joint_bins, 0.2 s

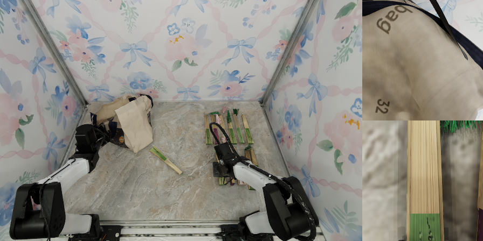R joints 19 80 36 -26 7 17, 268 -237 20, 36 0 -93, 0 -100 0, 29. L joints 3 80 39 22 -4 -117, 426 330 178, 94 10 -33, 25 47 85, 7. Camera -120 -40 889, 63 0 -78, -1 -100 0

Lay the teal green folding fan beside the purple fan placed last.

129 120 137 111 129 130 110 128 128 128 128 128 128 0
